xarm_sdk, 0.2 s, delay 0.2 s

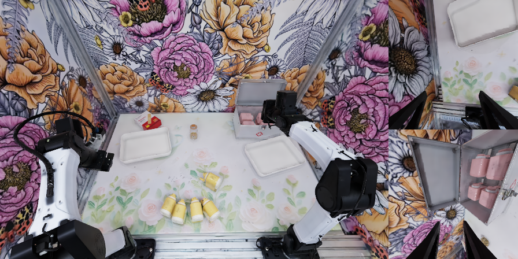R 534 -286 253, 87 -1 -49, -49 2 -87, 41. L 260 427 219, 31 14 -94, -6 -98 -17, 93. Camera -62 58 798, 65 -1 -76, -1 -100 0
right.set_servo_cartesian([534.5, -286.2, 253.2, -119.5, 0.5, -91.2])
right.set_gripper_position(373)
left.set_servo_cartesian([260.5, 427.1, 219.0, -169.8, -17.2, -6.7])
left.set_gripper_position(849)

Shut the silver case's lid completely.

right.set_servo_cartesian([585.2, -285.8, 253.4, -111.9, 0.4, -91.2])
right.set_gripper_position(365)
left.set_servo_cartesian([260.5, 427.1, 219.1, -169.9, -17.2, -6.6])
left.set_gripper_position(850)
